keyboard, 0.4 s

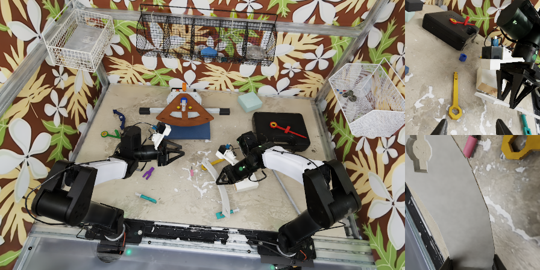R 94 810 348, -67 73 -15, 61 65 46, 34. L -66 733 436, 96 21 21, 28 -45 -85, 46. Camera 876, 2 82 57, 100 -3 0

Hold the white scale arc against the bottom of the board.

R> d19 r8 w9 k2 e1 j8 x34 L> d33 f3 k2 e7 l4
